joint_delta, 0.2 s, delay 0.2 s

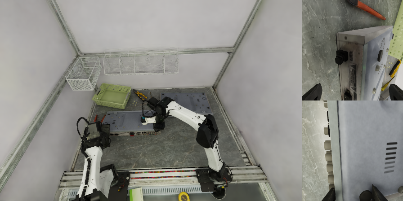R joints 46 121 112 -76 -12 -43, 270 29 126, -11 20 -97, 99 -1 -11, 48. L joints 15 50 35 -39 4 -78, 241 355 124, 59 8 -80, 81 -1 59, 90. Camera -111 64 885, 63 -1 -77, -3 -100 -2

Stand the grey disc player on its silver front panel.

R500496496509503496483 L173350254908134254501
